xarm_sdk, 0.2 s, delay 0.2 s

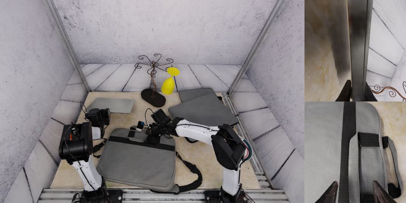R 287 93 97, 8 63 -77, 99 -16 -2, 52. L 480 354 96, 93 -6 -37, 37 -1 93, 14. Camera -128 63 876, 66 0 -75, 0 -100 1
right.set_servo_cartesian([287.3, 92.7, 96.7, -178.2, -39.4, 79.9])
right.set_gripper_position(492)
left.set_servo_cartesian([479.9, 354.1, 95.8, 111.8, 0.6, 86.4])
left.set_gripper_position(133)

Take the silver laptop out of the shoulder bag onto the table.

right.set_servo_cartesian([311.7, 98.9, 117.5, -161.6, -41.1, 51.3])
right.set_gripper_position(373)
left.set_servo_cartesian([484.9, 355.3, 83.5, 115.5, -0.5, 86.1])
left.set_gripper_position(371)
